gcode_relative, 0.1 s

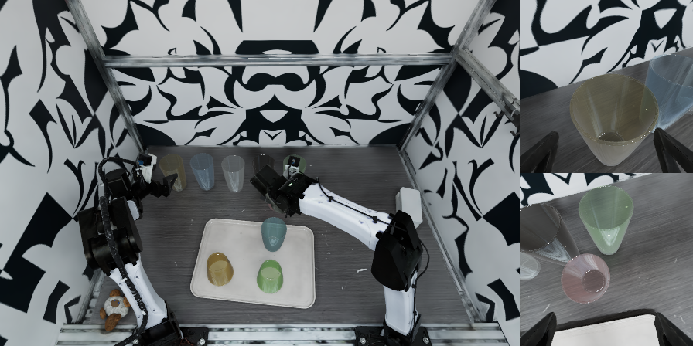R 386 -25 171, 66 -16 -73, -27 -96 -4, 89. L 509 402 123, 87 -43 -26, -44 -90 -1, 89. Camera -118 66 894, 63 -1 -78, 0 -100 0

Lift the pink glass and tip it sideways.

T1 G91 G1 X5.9 Y9.1 Z-10.6 A0.0 B-0.2 C-0.2 S90.0
T2 G91 G1 X-10.7 Y4.2 Z-2.5 A0.1 B1.6 C1.4 S90.0
